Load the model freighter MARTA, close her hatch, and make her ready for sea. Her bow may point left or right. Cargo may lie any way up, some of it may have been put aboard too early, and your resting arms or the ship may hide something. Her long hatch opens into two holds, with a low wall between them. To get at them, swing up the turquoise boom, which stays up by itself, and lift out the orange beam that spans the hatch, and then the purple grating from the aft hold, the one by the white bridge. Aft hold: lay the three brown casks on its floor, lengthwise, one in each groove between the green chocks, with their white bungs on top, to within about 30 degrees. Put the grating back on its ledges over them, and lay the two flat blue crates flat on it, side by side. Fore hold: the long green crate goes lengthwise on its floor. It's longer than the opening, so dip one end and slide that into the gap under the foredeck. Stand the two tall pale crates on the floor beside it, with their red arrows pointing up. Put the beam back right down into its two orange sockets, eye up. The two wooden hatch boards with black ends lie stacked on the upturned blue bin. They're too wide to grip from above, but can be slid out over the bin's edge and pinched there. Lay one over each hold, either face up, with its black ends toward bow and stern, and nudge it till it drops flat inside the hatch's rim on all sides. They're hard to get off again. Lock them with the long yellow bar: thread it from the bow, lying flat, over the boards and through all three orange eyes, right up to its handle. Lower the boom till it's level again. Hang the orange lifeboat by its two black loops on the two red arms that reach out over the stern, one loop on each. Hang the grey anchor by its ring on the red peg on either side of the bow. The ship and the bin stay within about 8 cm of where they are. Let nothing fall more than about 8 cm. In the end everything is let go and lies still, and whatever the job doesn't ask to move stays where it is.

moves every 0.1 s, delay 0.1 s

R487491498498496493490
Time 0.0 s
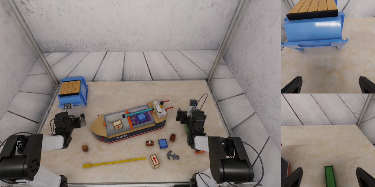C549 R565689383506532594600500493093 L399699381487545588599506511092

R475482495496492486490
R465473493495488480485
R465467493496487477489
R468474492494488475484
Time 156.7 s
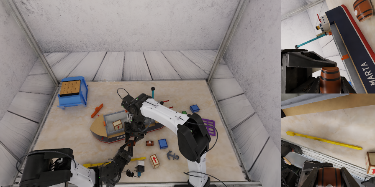C549 R484687332471590469594533509041 L485685331542508591465593508029

R498497501 L498502500
R498498501 L498503500
R498498501 L498503500
R498499500 L498504500
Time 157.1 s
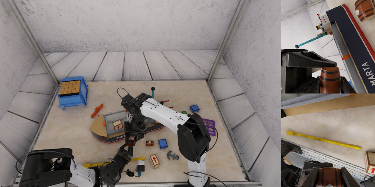C549 R484686332471591469594533509041 L485685331541508591465593508029

R498499500 L498504500
R498499500 L498504500
R498499500 L498504500
L499504500
L499504500
L499504499
L499504499
L499504499
L498504500499500501515
L498504500499500501515
L499504500500500502511
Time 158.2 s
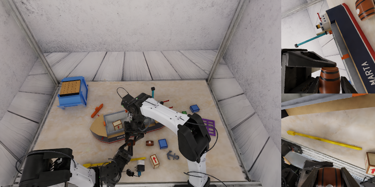C549 R483685333470590469593535511041 L483685332539508592466594506043

R502503499 L503501499501502503500
R502503499 L503501499501503503500
R502503499 L503501499501503503500
R504504504501502498490 L499501494501502503500
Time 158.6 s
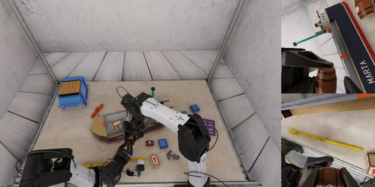C549 R483685333469590469593535512041 L483685332539508592467594506043

R506504509503501497490 L496501489501501503500
R508505513504500496490 L491501482501500503500
R510505518506500495490 L488501475500499503500
R512506524508500494490 L484501469500499503500
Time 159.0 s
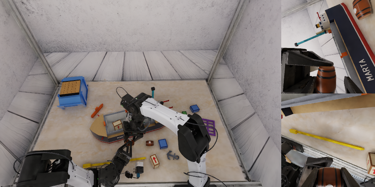C549 R482685332469590469592536512041 L483685327541508591464593508044

R513507528509500493490 L482499468
R515513524508499491490 L486487476500497495500
R516518521506499489490 L490480483499495491500
R517520520505499488490 L492474506496492491500
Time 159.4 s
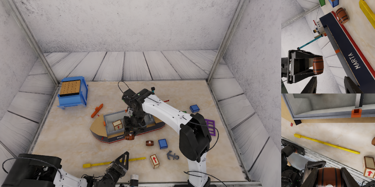C549 R483681339467591477592537515041 L478688317543512589456589509044

R517522521505499488490 L496470523493489491500
R516524517503499488490 L501470524494490490500
R515525515502499488490 L503471528493491490500
R515525515502499488490 L501475529492493491500
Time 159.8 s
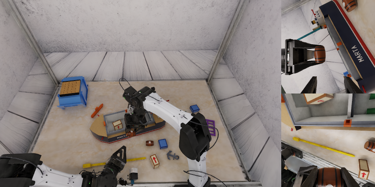C549 R484681342469593481592535517041 L476683323534516593457590500044

R515524516502499488490 L499468537491492489500
R514524514502499488490 L503469526494495488500
R514524514502499488490 L501471525493495487500
R515524514502499488490 L497473528492494488500
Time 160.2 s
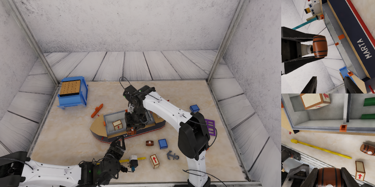C549 R485681345470594483593532519041 L473679333526524594458590489044

R515523516502499488490 L493466536491491485500
R515523514501500489490 L497466527495494485500
R515524514501500488490 L494471525494494485500
R515524514501500488490 L489476527493493485500
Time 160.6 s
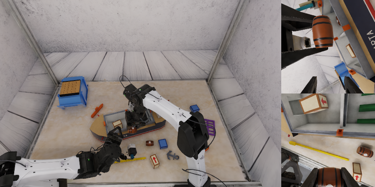C549 R486681347472595486593531520041 L468676342518532593463590477044

R515524516502499488490 L484472535493490483500
R515524517502499488490 L480470535494489481500
R516524518503499488490 L479473532494489481500
R516524517502499488490 L478475529494489482500
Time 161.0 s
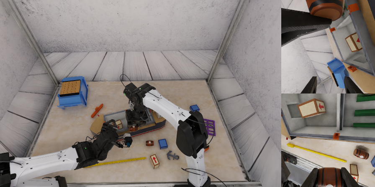C549 R487682350474596488593528521041 L458675353506541591473588462044

R517524517502500487490 L477475527494489481500
R516524518502500487490 L474475526495488481500
R516524517502500487490 L476476522496489482500
R517525517502499487490 L474476519497488481500
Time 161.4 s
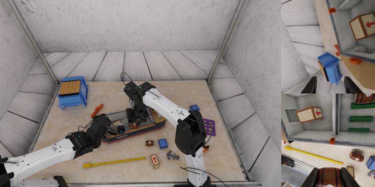C549 R488682354476597491594525523041 L446675360496552586488585448044

R518524517502499487490 L472475518498488481500
R517524517502499487490 L476474516499489482500
R517524518502499487490 L474473514500488481500
R517524518502499487490 L472473512500487480500
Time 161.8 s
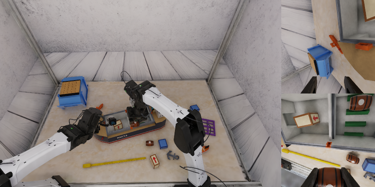C549 R489682357478597494594523524041 L435676363490561579504579439044

R517524516502500487490 L476473511502488482500
R517524517502500487490 L474473509502487482500
R517524518502500487490 L473474507502487481500
R516524517501500487490 L478474507503489483500
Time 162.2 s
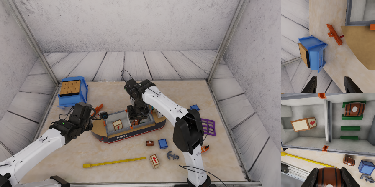C549 R490682360481598497595519525041 L423676364485569571523572435044

R517525517501500487490 L475475504504487483500
R518525518502499487490 L474476501504486482500
R517524515501499487490 L481476503505489484500
R517523515501500487490 L477475501505486484500
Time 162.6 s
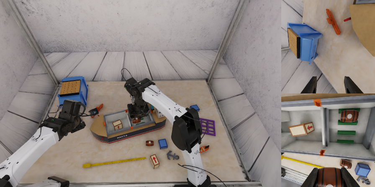C549 R491683363483599500595516527041 L412677361482575564542564436044

R517524515501500487490 L476476499505485483500
R517524515501500487490 L471476494505482481500
R517524515501500487490 L468475490505480481500
R517524515501500488490 L474473489506482482500
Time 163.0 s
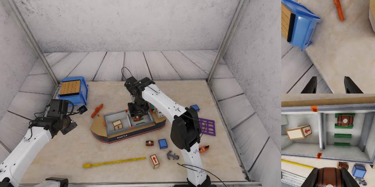C549 R491683366485599502595514527041 L401678356481581555562554443044

R517524513500500488490 L479473490507484483500
R516524512500500488490 L486474494508487486500
R515524512500500488490 L490474496508489489500
R515524511500500488490 L493473500509491491500
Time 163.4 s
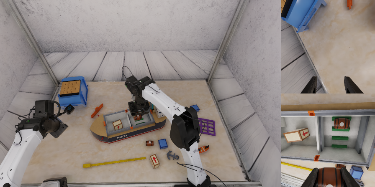C549 R492683368487599504595512528041 L394677349483585549577543453044

R515524510499500489490 L493472502510492492500
R515524510499501489490 L493471503510493494500
R515524510499501489490 L494472505510494495500
R514524509499501489490 L494472506511495496500
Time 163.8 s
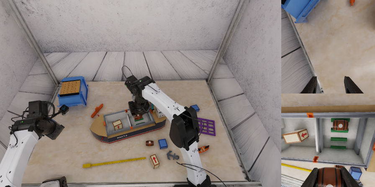C549 R493683369487599504595511528041 L392676346485587547584536459044

R514523508499500489490 L495474508511496497500
R515523510499500489490 L495474508511496497500
R515524512500500488490 L495473508511496497500
R515524512500501488490 L496473509511497498500
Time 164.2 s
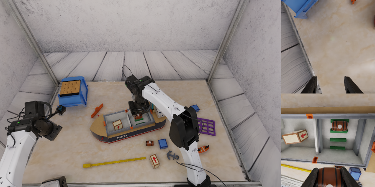C549 R493683369488599505595510529041 L391676344486588545587533463044

R515525510499501489490 L497473511512498499500
R515524508499501489490 L498474513512499500500
R514523507499501489490 L498475513512499501500
R514523507499501489490 L497475514512499501500
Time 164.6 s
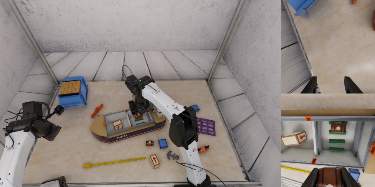C549 R493683370489599506595509529041 L391675343487588545588531464044

R513523507499501490490 L497475514512499502500
R512521506499500491490 L497477513511500502500
R510513504499500493490 L498484511508500501500
R507506502500500496490 L499492507504500501500
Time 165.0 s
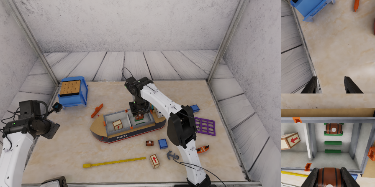C549 R496688372496600505596503528041 L390670345486584552588535467044

R504503500 L499498504
L499500502
hold
hold
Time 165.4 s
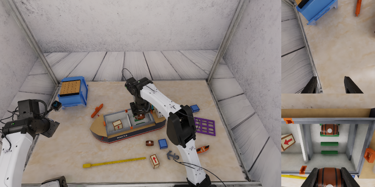C549 R497689372498600505596500528041 L390669346486583554588536468044

hold
hold
hold
R499498500
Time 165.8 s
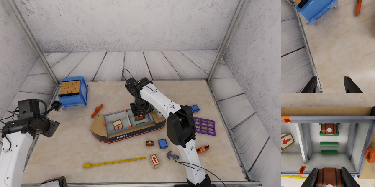C549 R497689372499600505596500528041 L390669347486583554588536468044

R499498500
R498498500
R498498500
R496506505504500502490
R493513510508501504490
R494519509509501504490
R493514511511501505490
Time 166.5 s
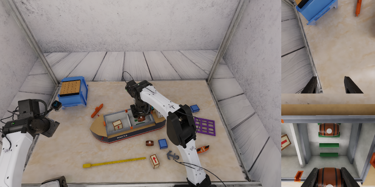C549 R497697371499600504596500528041 L390669347486583554588536468044

R493509511512500505490
R493507509512500505490
R493502508510500504490
R494501507508501503490
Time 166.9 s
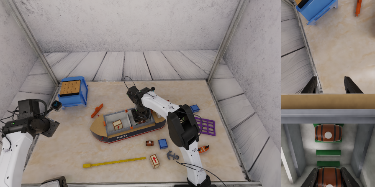C549 R498703371497600509596501528041 L390669347486583554588536468044

R494500508507501502490
R496501504505501501490
R497500503504501501490
R498499503504501501490
